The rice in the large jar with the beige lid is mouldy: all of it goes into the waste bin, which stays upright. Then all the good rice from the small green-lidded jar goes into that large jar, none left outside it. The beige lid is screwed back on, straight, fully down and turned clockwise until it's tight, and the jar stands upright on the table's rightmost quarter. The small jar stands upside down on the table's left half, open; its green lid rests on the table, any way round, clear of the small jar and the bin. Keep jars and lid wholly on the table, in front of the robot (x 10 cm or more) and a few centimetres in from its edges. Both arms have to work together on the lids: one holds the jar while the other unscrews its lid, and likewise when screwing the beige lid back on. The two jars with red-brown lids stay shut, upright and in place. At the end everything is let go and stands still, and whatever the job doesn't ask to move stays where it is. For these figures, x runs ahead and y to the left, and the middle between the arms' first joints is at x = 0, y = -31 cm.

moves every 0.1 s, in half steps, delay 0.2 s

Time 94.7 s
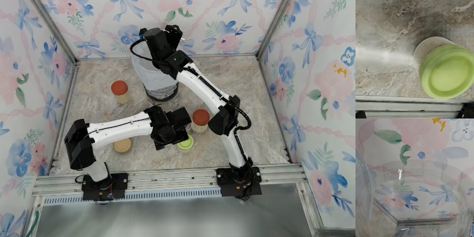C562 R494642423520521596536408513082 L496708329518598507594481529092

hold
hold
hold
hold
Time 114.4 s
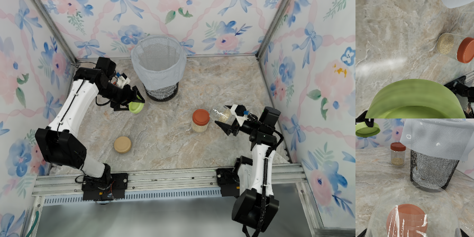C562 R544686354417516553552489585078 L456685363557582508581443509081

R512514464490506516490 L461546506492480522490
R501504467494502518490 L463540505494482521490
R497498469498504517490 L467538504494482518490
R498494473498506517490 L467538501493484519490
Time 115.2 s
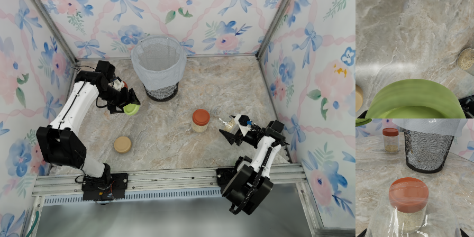C562 R551695348423521561561493579078 L449693365545589511586454521081

R493482485498506520490 L476528499495488512490
R493482485497508521490 L477528498495488512490
R493482488495508522490 L479526497495488512490
R491482489494506524490 L482522497496490511490
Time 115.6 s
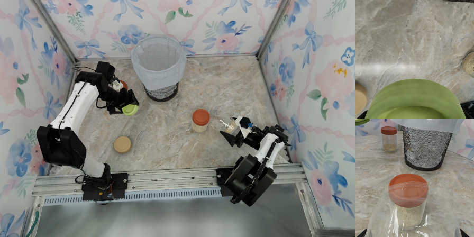C562 R552697347424520562562493578078 L447695365542590511587456524081

R489482491492504525490 L483520496495492509490
R489482491491506526490 L485518497495494509490
R491482492492506525490 L486518496495494509490
R491480492492506525490 L486518496495494509490
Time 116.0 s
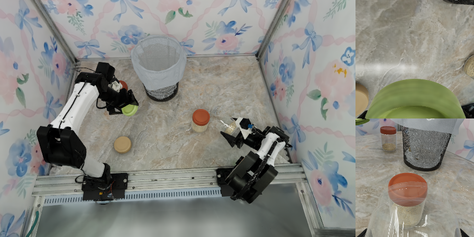C562 R553697347424520562562491578078 L447696365541590512587457526081

R489482493491506523490 L488516495496494508490
R489486493493504519490 L492512496497496505490
R493492495492504515490 L496506498
R495496497492502512490
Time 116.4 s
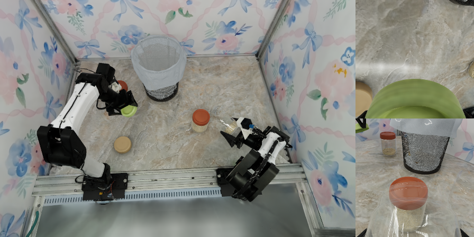C562 R552695347425516564564495577078 L445698365538592511587460528080

R497498497494500508490
hold
hold
hold
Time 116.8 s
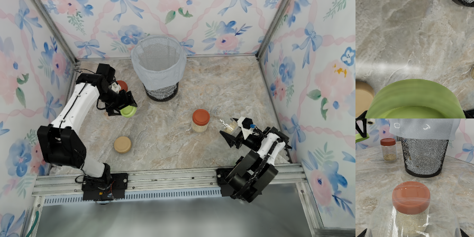C562 R552694346424514564565501576078 L444698365537592511588461529080

R501502502503500495490
R501502502
R506502510 L494506499500496503490
R511504519 L487514500497494505490
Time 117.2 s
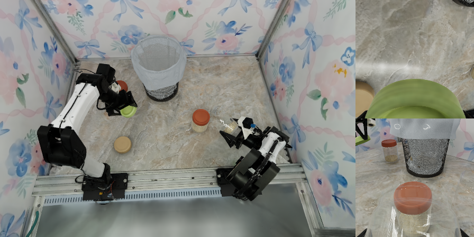C562 R551694346424513564565503576078 L444698365537592511588462529080

R523504543497500497490 L469532503493484514490
R531502562 L453548506491478520490
R535500583499500496490 L438564507489470525490
R540500594499504496490 L432572510487468529490
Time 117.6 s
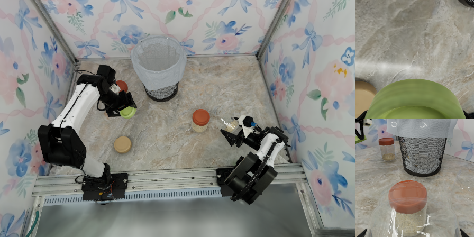C562 R553695349424515564565502576078 L443701364534594510588465533080

R536500603499510496490 L429574512487466532490
R536496611501516494490 L429574515486464533490
R531490618505520493490 L428576513486464533490
R529482625510524494490 L428576513486466533490
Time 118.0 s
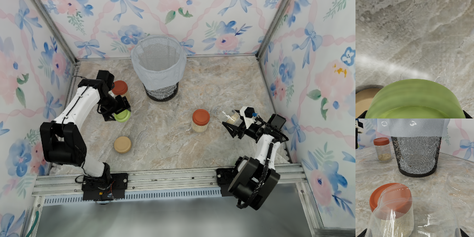C562 R556697359423515562563506577078 L434711364521598508585478547080

R524476629518528493490 L432578510487468529490
R520472627523532494490 L440580509488472526490
R513466619522532489490 L455580509493480519490
R509462610521530488490 L468578508494486515490
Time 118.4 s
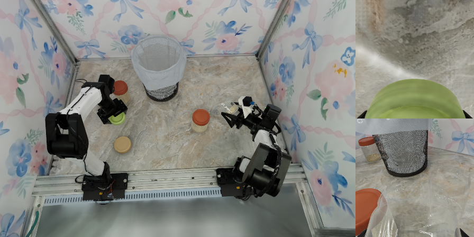C562 R557701373426518564567512574078 L425722366506600504579493561080

R503456597512524477490 L480566507498492510490
R502452590501520467490 L485554507498494507490
R501456572491516461490 L488536507499496506490
R499472555478514455490 L490526506
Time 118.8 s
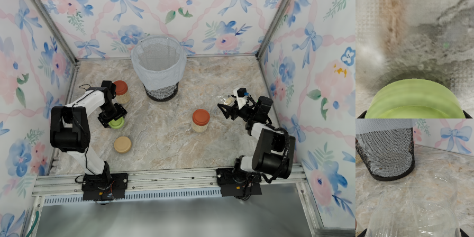C562 R554702385431523568572512569078 L421733366501600501575499566080

R502484537472512453490 L490516501498498504514
R505488527467512452490 L489514496495498504513
R506494523465510451490 L491512492495498504512
R506502523460508450490 L491510492494498505500
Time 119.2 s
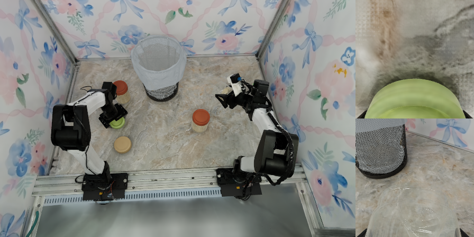C562 R551696393437542565574508567078 L421736367501600503575498567086

R506506523460508450490 L491488492494498505500
R508502522460506450490 L492462494493498504500
R513502515475506461490 L495462494
R514500514480506464490 L496448501
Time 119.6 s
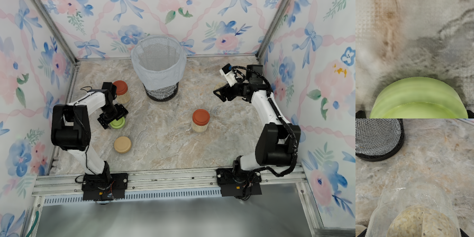C562 R549695395447567552575508566078 L420736367500600502574499567092

R513500513483506467490 L496446498
R506494523486504467490 L495440497
R506490526493504472490 L496442498
R506494526486504467490 L497454497
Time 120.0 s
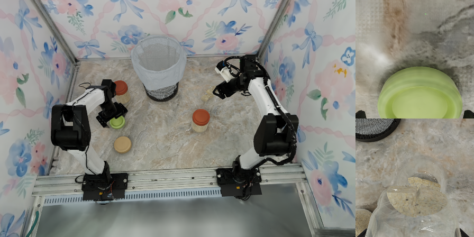C562 R549695395457581540576509564078 L420731367499600499574501567092

R506496526480504464490 L497466497
R504496530484504469490 L497474497
R508502522483504467490 L498476501
R510504515479506465490 L498478504
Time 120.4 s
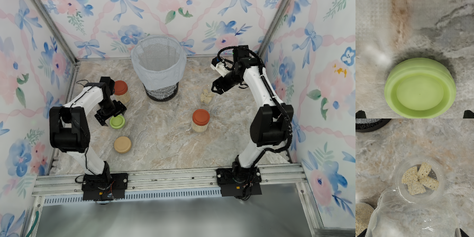C562 R547694398466589530576507565078 L420727366499600499574501567092

R507500520480504467490 L497478505
R505502519482504469490 L497478505
R509504514482506469490 L498480504
R512502511489506475490 L498486501
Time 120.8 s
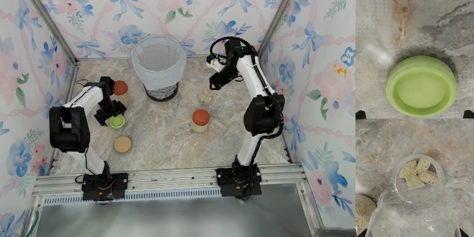C562 R546694400477596518576506565078 L420727366499600498574502567092

R512502508496506480490 L500494500
R514502507501504486490
R512500514505504488490
R507498520509504489490
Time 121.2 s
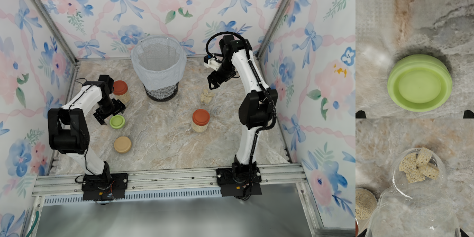C562 R546695400484598509576507564078 L420724366499600500574501567092

R506498523509502489490
R504498523509502492490
R503498519509502495490
R502502512
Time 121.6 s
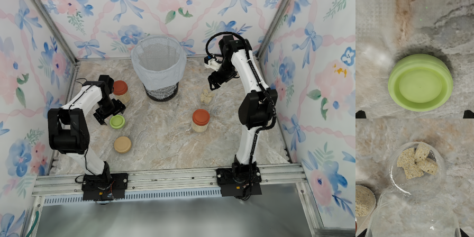C562 R547695400487599509577504564078 L420724366499600500574501567092

R501502507
hold
hold
R499502496
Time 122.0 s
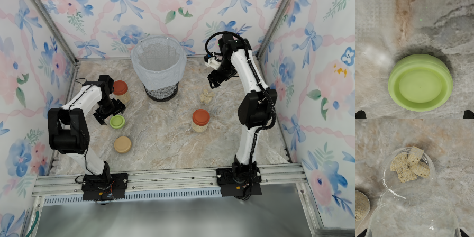C562 R548695402489599513578500563078 L420724366499600500574501567092

R499504496
R499502496
R499500496
hold
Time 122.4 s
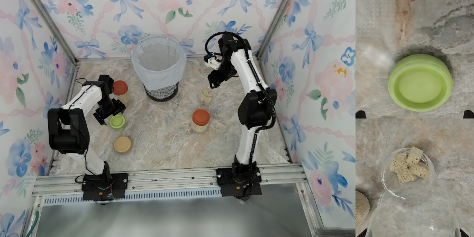C562 R548695402489599513578500563078 L420724366499600500574501567092

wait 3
R499490498503500503490 L499500490499498498500
R499480498506500508490 L502500480496496495500
R485464489510506512490 L506498454492492491500
R475446482513512518490 L509494427487488485500
R456436466511522519490 L513492400482484479500
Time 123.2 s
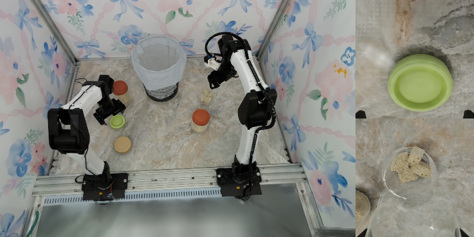C562 R547696401489599512578501563078 L420724366499600500573501568092

R442434455505530519490 L515490391478482474500
R452456462502526514490 L518496415481488480500
R453468459495532512490 L519498414479488478500
R455474452489538512490 L522498408478486477500
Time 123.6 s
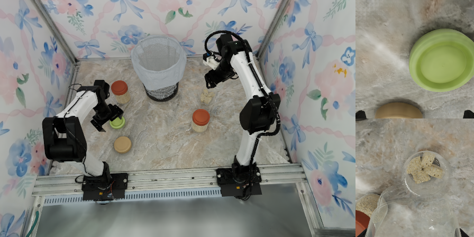C562 R541689397483597517582505557078 L420722356506600495568500573092

R446474441486544512490 L520496402478486477500
R438472432485544513490 L521494410478486480500
R439476431485548513490 L520496434483492483500
R442482434483550511490 L517500452487494487500
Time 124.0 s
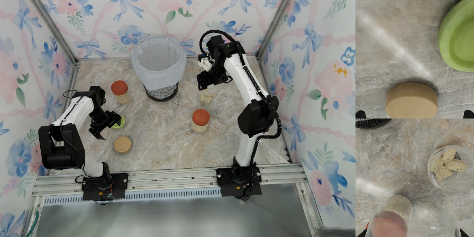C562 R531687390481597514590511543078 L421722346514598489564499577092

R443490435481552511490 L513502466489496491500
R442496439481552511490 L511502470491496492500
R441502442479552510490 L510502471491498492500
R440506443479550510490 L508502472492498494500
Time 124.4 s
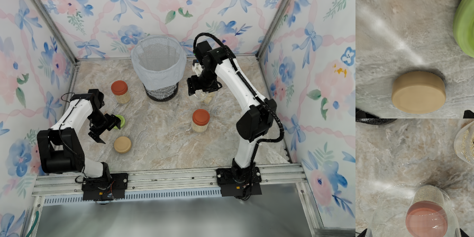C562 R521686379480598509596518523078 L422721342517598487562500578092

R436508449480550507490 L508500478492498494500
R435514453480550507490 L507500486
R434518459478548505490 L503500495
R435530463476548502490
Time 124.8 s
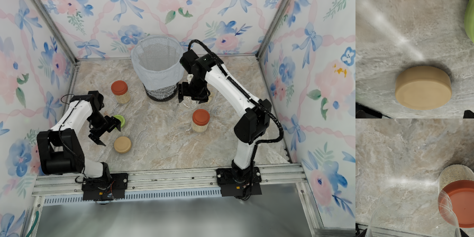C562 R510689369479598501598521500078 L423721339520597484561500579092

R432540468474548501490
R430550470473546499490
R427554472472546497490
R429552474472544497490
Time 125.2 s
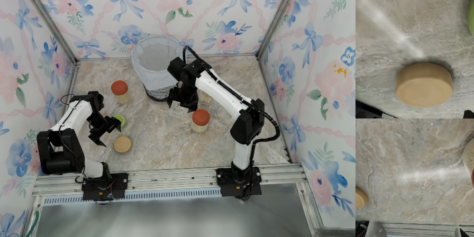C562 R500692361477597495595521478078 L423721339521596483561500579092

R427552478475544498490
R425548479476542499490
R424546480477542501490
R422544482477540501490
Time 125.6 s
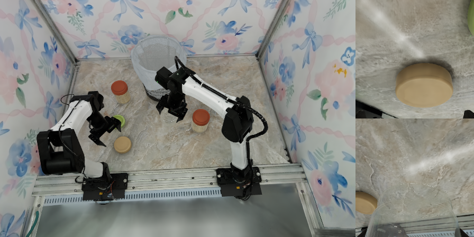C562 R489701355478596486590514458078 L423721339521596483561500579092

R421546483479540500490
R419544484480540501490
R422546482480538501490
R429544484481534503490
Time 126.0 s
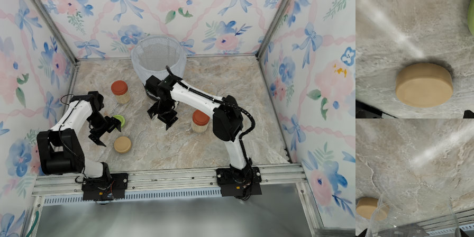C562 R478710350477595478581506442078 L423721339521596483561500579092

R445530494486526502490
R460532499491520502490
R471530503494516502490
R478534502496512501490
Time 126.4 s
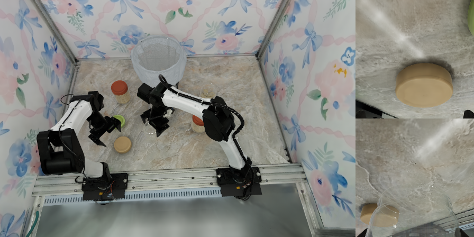C562 R469717346474593473572500430078 L423721339521596483561500579092

R486540499494508499490
R492542499496504498490
R494538499
R496534501
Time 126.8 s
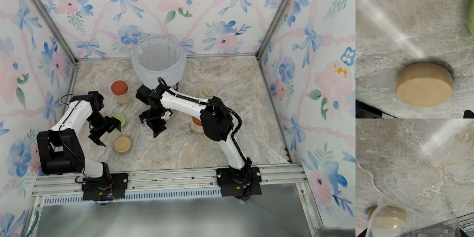C562 R466720346471592473568500427078 L423721339521596483561500579092

R497532503
R498534501
R500530500
R502526499
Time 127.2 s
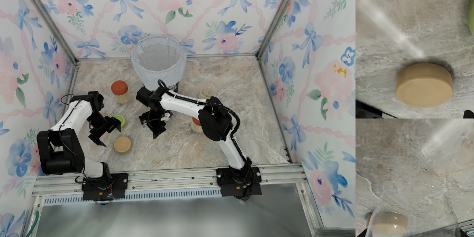C562 R466723347470592473568500426078 L423721338521596483561501579092

R500522500
R500520500
R502518499
R502518499
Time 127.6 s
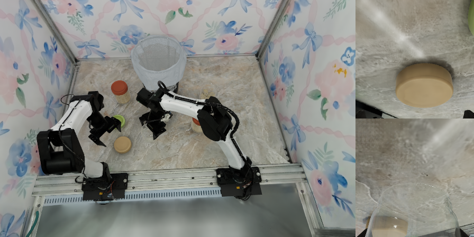C562 R466725347470592473568501426078 L423721338521596483561501579092

R503518497
R504518499
R503516497
R502510499
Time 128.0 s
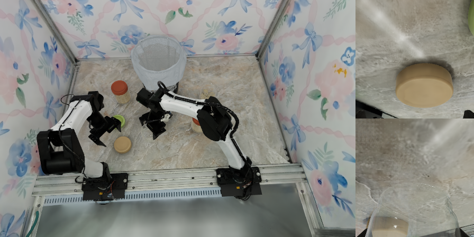C562 R466726347470592473567500426078 L423721338521596483561501579092

hold
hold
hold
hold
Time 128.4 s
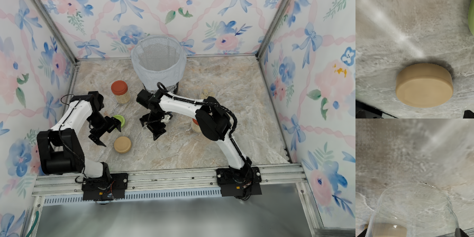C562 R466728346472592472567499426078 L423721338521596483561501579092

R500500500
R500504500
R500506500
R500510500
R503508500500500500516
R503506500500500500516
R505494503500500500512
R509480508
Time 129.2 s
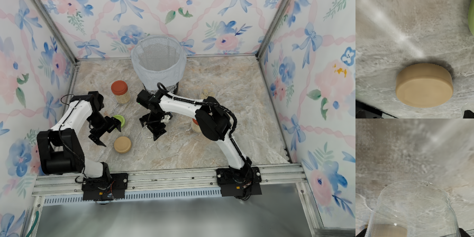C562 R466728346471592472567499426086 L423721338521596483561501579092

R517456514
R525432524
R529412528508494504500
R537404532516488507500
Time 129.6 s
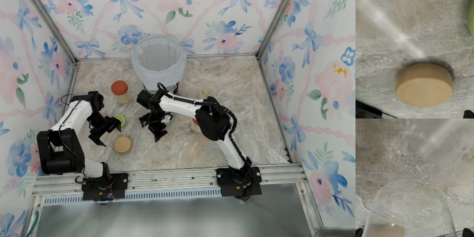C562 R467727346473592471567497426092 L423721339521596483561501579092

R547406526529480510500
R552404525540472514500
R556408526548468517500
R558418529554468518500
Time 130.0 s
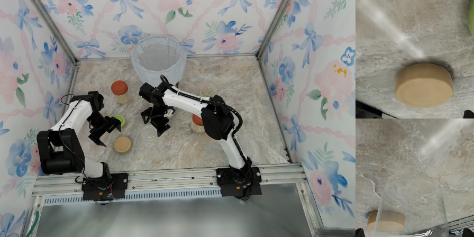C562 R470718349472592474571502429092 L423721339521596483561500579092

R554428536557470518500
R549430540559472521500
R544430544560474525500
R543430548563476528500
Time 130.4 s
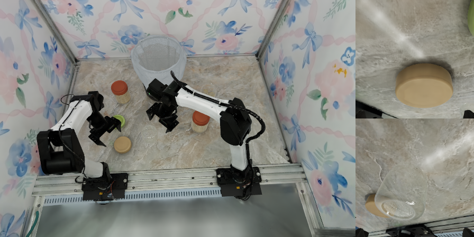C562 R479708350468594488579520442092 L423721339521596483561500579092

R540430550563478531500
R536428553565480534500
R536430556565480537500
R536430559563480538500
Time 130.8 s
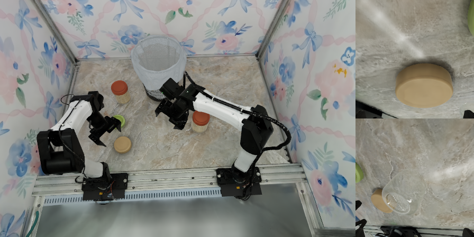C562 R487702352458590505581540458092 L423721339521596483561500579092

R537432563563480538500
R537432563565478540500
R540436560565472537500
R542436559566470536500
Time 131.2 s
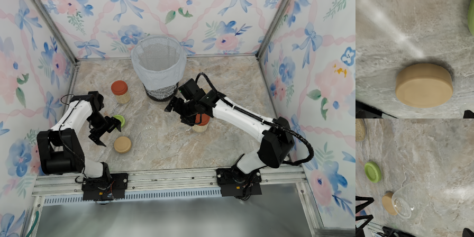C562 R496698358444580521576560474092 L423721339521596483561500579092

R544436559568466534500
R547438557570462530500
R552440553570460528500
R554440552572458523500
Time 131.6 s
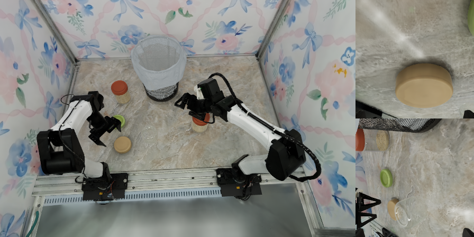C562 R506696367432566531568573494092 L423721339521596483561500579092

R556442545572460521500
R557444541572460518500
R561454535570462515500
R562462534567464512500
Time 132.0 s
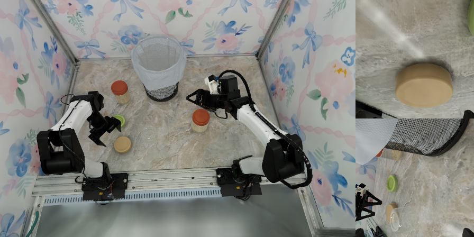C562 R518693376422551536560578519092 L423721339521596483561500579092

R565470531566468510500
R567472527566470510500
R569472526566472510500
R570474525567476509500
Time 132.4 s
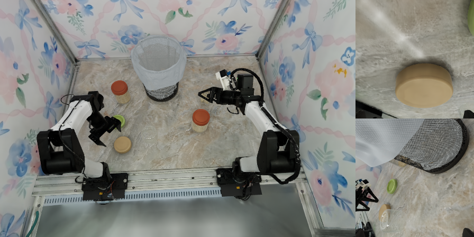C562 R530691383415538538552574542092 L423721339521596483561500579092

R571476526569480508500
R573476528573482507500
R573482528573486504500
R571488529574488501500
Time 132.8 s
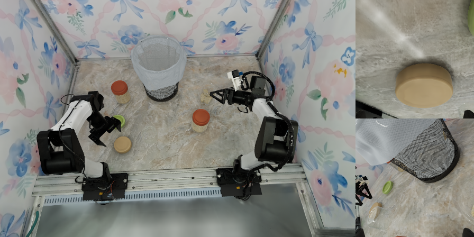C562 R543693387412526539545566559092 L423721339521596483561500579092

R564500527573490497500
R561512527572492492500
R549526524568494488500
R540536523567496483500
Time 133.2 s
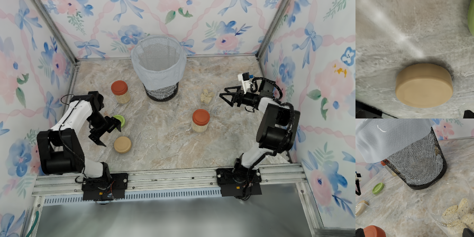C562 R554698392410514542543552574092 L423721339521596483561500579092

R527546519561496480500
R517550514555496478500
R512538508544496481500
R508530506537498482500
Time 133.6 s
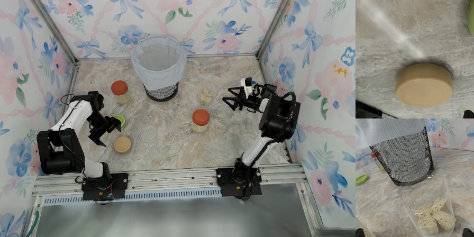C562 R559707395411510544544532584092 L423721339521596483561500579092

R504526505533498483500
R504528505528500484500
R504530505523500486500
R504524505520500486500
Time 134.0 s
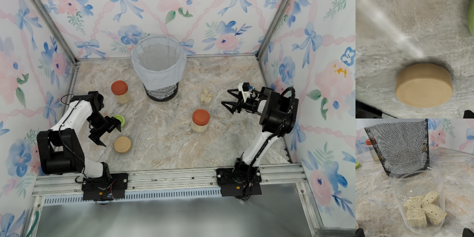C562 R560713396411510543545518588092 L423721339521596483561500579092

R504514505517502489500
R504510505515502490500
R503512503514500491500
R501516504511500491500
